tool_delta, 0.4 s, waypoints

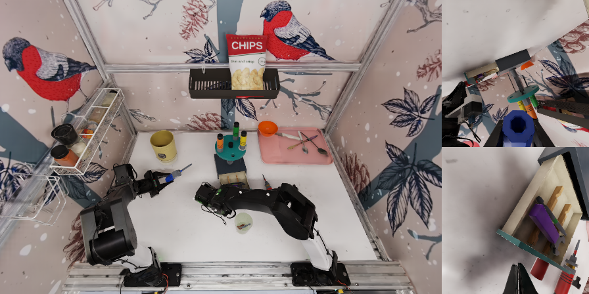R 36 850 418, 22 81 54, 54 -56 63, 0. L -223 757 468, 74 39 55, -39 -41 82, 26. Camera 885, 0 76 65, 100 0 0

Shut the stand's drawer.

R501500500500500500500 L483445488520492456474
